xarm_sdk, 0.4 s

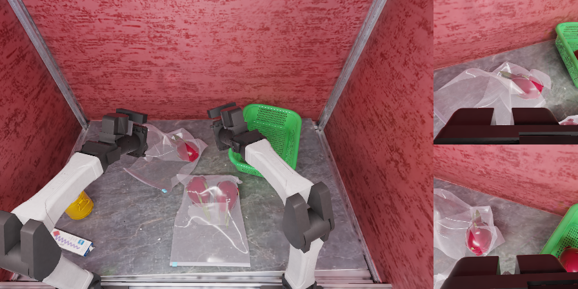R 466 -80 192, 72 35 -60, 44 -90 0, 0. L 427 181 204, 76 -27 -59, -32 -95 1, 0. Camera -119 -61 886, 64 -1 -77, 0 -100 1
right.set_servo_cartesian([466.1, -80.3, 191.7, 180.0, -53.4, 26.1])
right.set_gripper_position(0)
left.set_servo_cartesian([426.9, 180.8, 204.0, 179.0, -53.7, -18.1])
left.set_gripper_position(0)

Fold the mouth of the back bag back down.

right.set_servo_cartesian([466.1, -80.4, 191.6, 180.0, -53.4, 26.1])
left.set_servo_cartesian([403.2, 179.3, 150.4, 180.4, -54.1, -19.7])
